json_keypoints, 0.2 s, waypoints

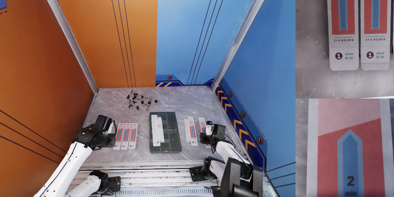R 215 -382 13, 55 -12 -83, -22 -98 0, 55. L 186 240 174, 33 -5 -94, -15 -99 0, 23. Camera -123 35 847, 67 -4 -74, -10 -99 -3
{"right": {"points": [148.8, -367.8, 111.9, 223.1, -345.5, 12.9, 206.9, -419.0, 12.8]}, "left": {"points": [146.0, 246.3, 287.3, 182.6, 218.9, 174.3, 189.0, 261.2, 174.2]}}

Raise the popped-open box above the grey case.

{"right": {"points": [148.7, -367.4, 112.4, 221.8, -345.2, 12.3, 204.7, -419.7, 12.5]}, "left": {"points": [144.3, 246.7, 286.8, 182.4, 219.5, 174.4, 188.5, 260.6, 174.2]}}
